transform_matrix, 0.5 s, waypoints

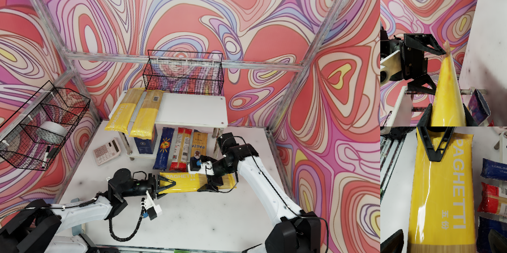R 256 -97 213, -5 69 -73, 99 15 7, 93. L 226 6 202, 16 -99 -5, -6 4 -100, 28. Camera -61 -64 861, 68 2 -74, 5 -100 2
right matrix: -0.160 0.986 -0.052 0.256 0.711 0.151 0.686 -0.097 0.685 0.073 -0.725 0.213; gripper: 0.093
left matrix: -0.986 -0.058 0.159 0.226 -0.162 0.039 -0.986 0.006 0.051 -0.998 -0.047 0.202; gripper: 0.028

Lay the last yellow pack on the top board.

right matrix: 0.104 0.993 -0.047 0.245 0.751 -0.048 0.658 -0.133 0.652 -0.104 -0.751 0.230; gripper: 0.094
left matrix: -0.985 -0.021 0.172 0.227 -0.172 0.019 -0.985 0.006 0.018 -1.000 -0.022 0.209; gripper: 0.000
